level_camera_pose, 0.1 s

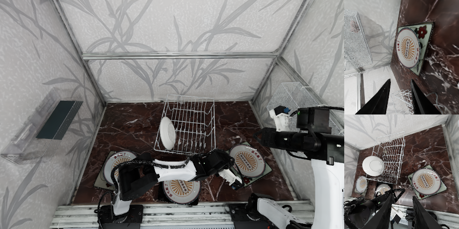R 344 526 326, -26 76 60, 95 32 1, 40. L 275 729 308, 76 53 37, -47 84 -26, 39. Camera 876, 0 77 64, 100 0 0
R586632332474576560595532501040 L569682327576553537453584474039

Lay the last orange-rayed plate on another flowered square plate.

R586631332474576560595532501040 L566683327575556536451583473040
